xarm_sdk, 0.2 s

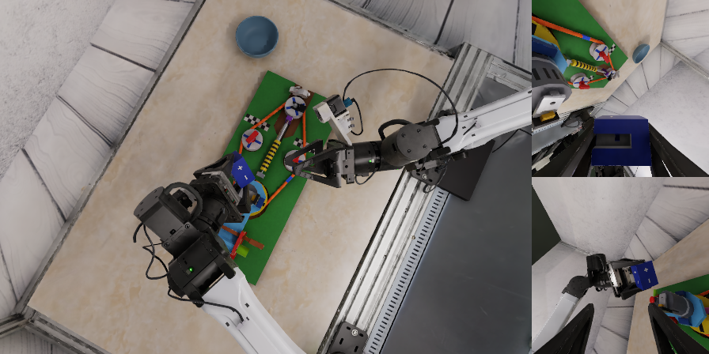R 313 -40 279, 82 56 7, 27 -28 -92, 71. L 412 16 232, 5 -83 -55, 66 -39 64, 56. Camera 318 72 845, 6 -12 -99, -89 -46 0
right.set_servo_cartesian([313.0, -39.8, 279.0, -85.8, -22.3, -57.3])
right.set_gripper_position(647)
left.set_servo_cartesian([411.7, 15.9, 232.0, 130.7, 31.8, 27.5])
left.set_gripper_position(509)

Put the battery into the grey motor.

right.set_servo_cartesian([312.8, -39.5, 279.1, -85.8, -22.4, -57.4])
left.set_servo_cartesian([384.4, 11.1, 262.8, 132.6, 44.6, 32.0])
left.set_gripper_position(131)
